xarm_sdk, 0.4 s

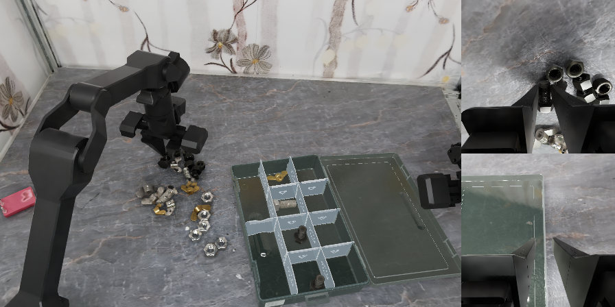R 345 -380 65, 47 24 -85, 24 -96 -14, 22. L 441 191 21, 0 0 -100, -23 -97 0, 17. Camera -120 2 701, 64 5 -76, 8 -100 0
right.set_servo_cartesian([345.1, -379.8, 64.9, -170.8, -30.4, 9.0])
right.set_gripper_position(218)
left.set_servo_cartesian([441.4, 191.1, 21.0, -179.8, -0.1, -13.3])
left.set_gripper_position(166)

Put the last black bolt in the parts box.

right.set_servo_cartesian([345.2, -379.8, 65.0, -170.9, -30.4, 9.0])
right.set_gripper_position(224)
left.set_servo_cartesian([440.5, 191.3, 15.3, -179.8, 0.0, -13.3])
left.set_gripper_position(103)
